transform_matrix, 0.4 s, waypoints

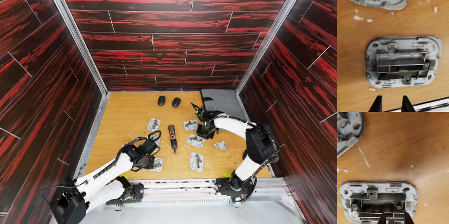R 280 -171 49, 5 3 -100, -44 -89 -5, 20. L 127 179 64, 13 -12 -98, -23 -97 9, 19. Camera -109 90 862, 60 -5 -80, -7 -100 1
right matrix: 0.895 -0.443 0.052 0.280 -0.445 -0.895 0.030 -0.171 0.033 -0.050 -0.998 0.049; gripper: 0.020
left matrix: 0.964 -0.229 0.131 0.127 -0.215 -0.970 -0.118 0.179 0.154 0.085 -0.984 0.064; gripper: 0.019

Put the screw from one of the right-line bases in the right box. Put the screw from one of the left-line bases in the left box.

right matrix: 0.895 -0.443 0.055 0.280 -0.445 -0.895 0.024 -0.172 0.038 -0.046 -0.998 0.049; gripper: 0.019
left matrix: 0.962 -0.244 0.125 0.124 -0.230 -0.966 -0.117 0.182 0.149 0.084 -0.985 0.047
